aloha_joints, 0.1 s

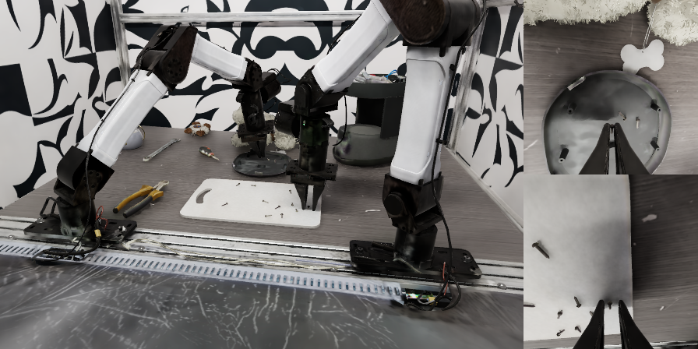R joints 47 91 47 -45 0 53, 169 -128 20, 1 1 -100, -12 -99 -1, 16. L joints -30 139 116 -50 0 -36, 454 26 28, 22 -14 -97, 6 -99 16, 4. Camera -550 -138 393, 91 15 -39, 16 -99 0
[-0.515, 2.422, 2.028, -0.875, -0.001, -0.629, 0.04, 0.819, 1.581, 0.816, -0.789, 0.005, 0.931, 0.17]

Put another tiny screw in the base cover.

[-0.514, 2.431, 2.044, -0.889, 0.003, -0.629, 0.17, 0.819, 1.598, 0.821, -0.782, -0.002, 0.916, 0.00]
